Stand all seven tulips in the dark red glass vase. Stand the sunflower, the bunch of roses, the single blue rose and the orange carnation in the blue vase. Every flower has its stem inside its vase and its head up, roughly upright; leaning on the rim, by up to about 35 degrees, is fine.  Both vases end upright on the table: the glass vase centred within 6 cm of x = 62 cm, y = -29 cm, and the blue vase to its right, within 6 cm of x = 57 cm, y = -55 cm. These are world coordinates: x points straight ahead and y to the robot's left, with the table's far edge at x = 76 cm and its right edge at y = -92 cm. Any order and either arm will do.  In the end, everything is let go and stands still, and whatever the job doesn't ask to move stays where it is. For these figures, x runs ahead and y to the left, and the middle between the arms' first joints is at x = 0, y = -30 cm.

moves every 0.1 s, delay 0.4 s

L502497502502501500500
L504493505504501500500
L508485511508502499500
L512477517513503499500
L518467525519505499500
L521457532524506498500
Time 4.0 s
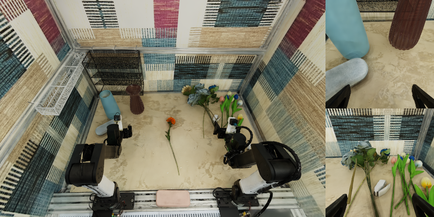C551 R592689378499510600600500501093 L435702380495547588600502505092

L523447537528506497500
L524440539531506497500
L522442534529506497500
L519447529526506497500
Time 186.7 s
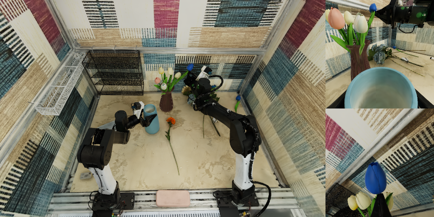C551 R539641435478489597569568524000 L485673388582501558558498418077

hold
R499500499500501500514
R498501498500501500507
R496504497500500500511
R494506496
R492507496500499498521
R490509495500498497516
R487511495500497496524
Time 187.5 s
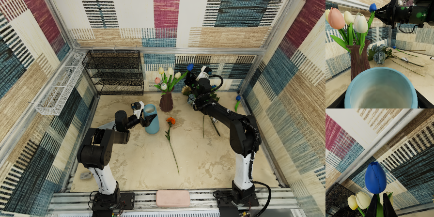C551 R539641434477489597569568524009 L485673388582501558558498418077

R486512496500496495516
R487512497500496494515
R489511497500496495507
R491509497500497496500
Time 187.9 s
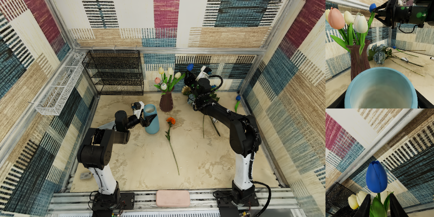C551 R538641434477489597569568524032 L485673388582501558558498418077

R492506496500498497500
R493506497500499497500
R494507497500499497500
R494507497500499497500
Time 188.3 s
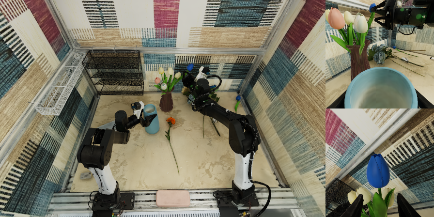C551 R536642434474490596570566526050 L485673388582501558558498418077

R495507497
R497506498
R499503499
hold
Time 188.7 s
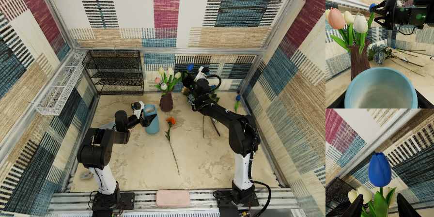C551 R535643434473490596571565527050 L485673388582501558558498418077

hold
hold
hold
hold
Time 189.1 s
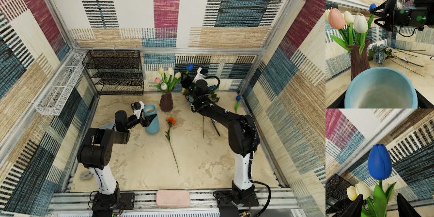C551 R534644433472491596572564527050 L485673388582501558558498418077

hold
R500500501
R500500503
R499500506
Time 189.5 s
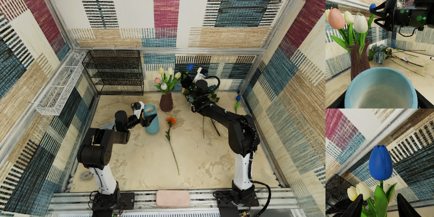C551 R534644433472490596572564527050 L485673388582501558558498418077

R498499509
R498495511
R498489512
R499488512
R499490512
R499494510
R499497508
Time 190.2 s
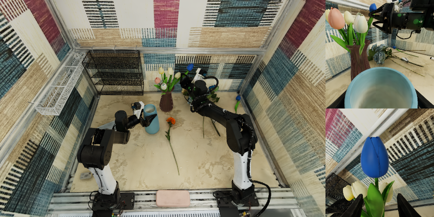C551 R533647435472491596572564527050 L485673388582501558558498418077

R500497506
R501496504
R502495503
R502494503
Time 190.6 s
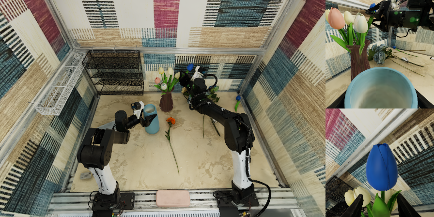C551 R532645438472489595571564528050 L485673388582501558558498418077

R502494503
R502495503
R502498502500500500460
R502501502499500500460
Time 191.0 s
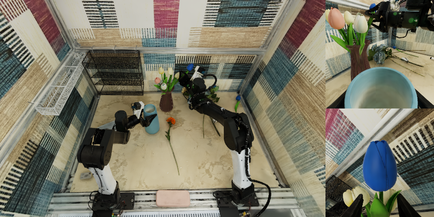C551 R531645439472490595572564528050 L485673388582501558558498418077

R502502501499501500469
R501501501500500500490
R500499500500500501495
hold
